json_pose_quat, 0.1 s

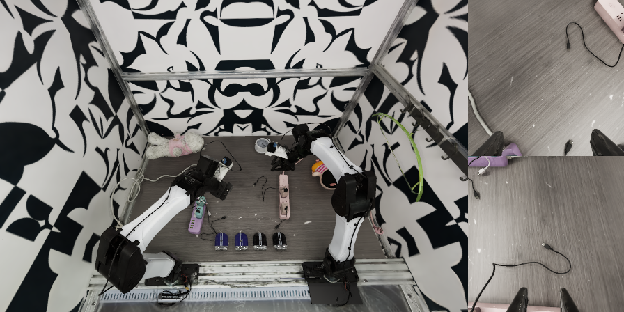R 396 -118 173, 4 65 -76, 100 -8 -2, 28. L 304 111 179, 48 -39 -78, -63 -78 0, 73. Camera -121 67 901, 62 -1 -78, -1 -100 0
{"right": {"position": [0.396, -0.118, 0.173], "rotation": [0.242, -0.694, -0.632, -0.246], "gripper": 0.028}, "left": {"position": [0.304, 0.111, 0.179], "rotation": [0.109, 0.890, -0.317, 0.310], "gripper": 0.073}}

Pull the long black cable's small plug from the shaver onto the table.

{"right": {"position": [0.395, -0.117, 0.179], "rotation": [0.244, -0.690, -0.630, -0.261]}, "left": {"position": [0.311, 0.100, 0.181], "rotation": [0.136, 0.865, -0.360, 0.323], "gripper": 0.074}}
